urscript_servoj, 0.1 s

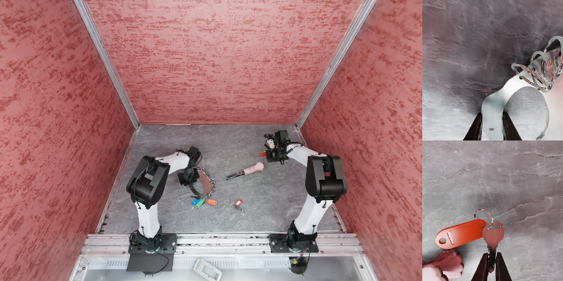R joints 1 108 69 -28 -1 -5, 428 -295 56, 40 2 -92, 11 -99 3, 8. L joints -24 109 65 -47 3 -47, 286 166 13, -4 -3 -100, 38 -92 1, 20. Camera -121 66 883, 63 -1 -77, -1 -100 1
servoj([0.0214, 1.8911, 1.2126, -0.4853, -0.0246, -0.0914]) # right
rq_move(233) # right
servoj([-0.4215, 1.8976, 1.1337, -0.8237, 0.0486, -0.8259]) # left
rq_move(200) # left

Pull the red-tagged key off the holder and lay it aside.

servoj([-0.0538, 2.0063, 1.3760, -0.5214, -0.0787, -0.1492]) # right
rq_move(255) # right
servoj([-0.4112, 1.9076, 1.1254, -0.7991, 0.0078, -0.8358]) # left
rq_move(255) # left
